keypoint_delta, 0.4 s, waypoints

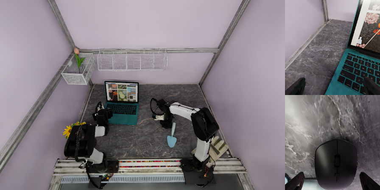R 199 866 419, 13 99 3, 24 -6 97, 91. L -324 808 493, -39 40 83, 92 8 39, 91. Camera 900, 0 78 63, 100 0 0

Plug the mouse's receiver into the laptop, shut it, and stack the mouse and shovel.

R502506502497501504498499503
